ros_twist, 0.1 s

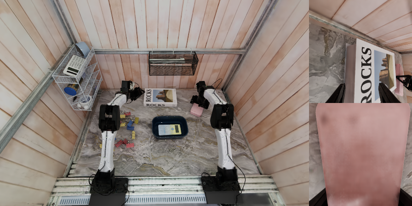R 550 -311 17, 22 -13 -97, -49 -87 1, 86. L 634 154 80, 58 -60 -55, -1 -68 73, 50. Camera -122 61 883, 63 -1 -78, -2 -100 0

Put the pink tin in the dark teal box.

right_twist: {linear: {x: 0.014, y: 0.000, z: 0.125}, angular: {x: 0.00, y: 0.04, z: 0.00}}
right_gripper: {position: 0.045}
left_twist: {linear: {x: 0.000, y: 0.000, z: 0.000}, angular: {x: 0.00, y: 0.00, z: 0.00}}
left_gripper: {position: 0.050}
